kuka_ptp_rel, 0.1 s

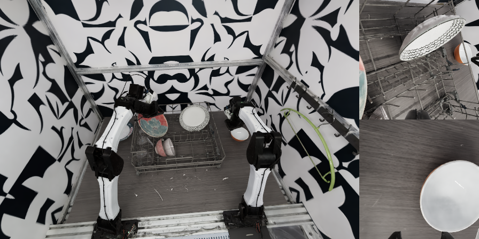R joints -3 116 106 -64 8 -17, 455 -361 139, 26 -17 -95, 18 -96 22, 30. L joints -14 122 133 -59 33 -20, 484 71 284, 37 -68 -64, -28 -74 61, 0. Camera -125 10 862, 68 -5 -73, -8 -100 -1

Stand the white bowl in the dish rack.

R: PTP_REL {A1 -0.39, A2 1.07, A3 -0.67, A4 1.09, A5 -0.06, A6 -0.05}
R: GRIP(30.0)
L: PTP_REL {A1 0.53, A2 -4.44, A3 -5.37, A4 5.03, A5 -0.98, A6 3.02}
L: GRIP(12.6)
